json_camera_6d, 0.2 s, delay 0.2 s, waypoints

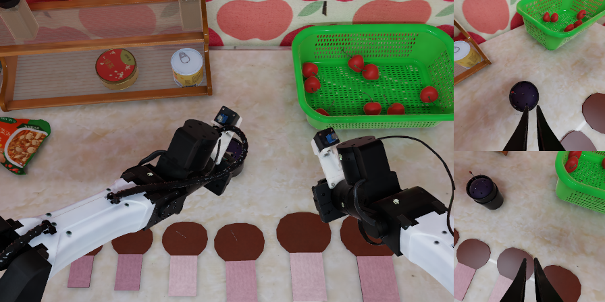R 181 69 798, -21 -6 98, 93 -33 18, 13. L -4 7 828, 44 -24 87, 82 50 -28, 12. Camera 848, 0 -48 -88
{"right": {"position": [0.181, 0.069, 0.798], "rotation": [-0.309, -0.943, -0.120, 0.928, -0.327, 0.177], "gripper": 0.013}, "left": {"position": [-0.004, 0.007, 0.828], "rotation": [0.369, -0.833, -0.413, 0.820, 0.501, -0.278], "gripper": 0.012}}

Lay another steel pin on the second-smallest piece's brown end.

{"right": {"position": [0.181, 0.070, 0.798], "rotation": [-0.309, -0.944, -0.115, 0.929, -0.326, 0.177], "gripper": 0.012}, "left": {"position": [-0.003, 0.012, 0.831], "rotation": [0.374, -0.831, -0.411, 0.815, 0.506, -0.282], "gripper": 0.012}}
